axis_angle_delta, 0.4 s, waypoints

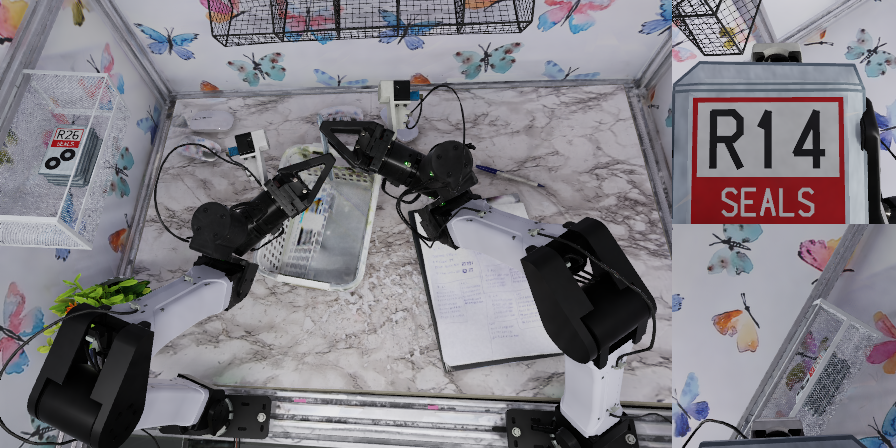R 401 84 314, 30 90 31, 48 14 -86, 57. L 355 89 295, 60 -77 22, -50 -14 85, 85. Camera 0 -5 854, 41 12 -90, 5 -99 -11

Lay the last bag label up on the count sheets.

right gripper: 4.6
left position: 0.7 -0.3 0.0; rotation: 0.95 -0.15 0.27 0.6; gripper: 4.6
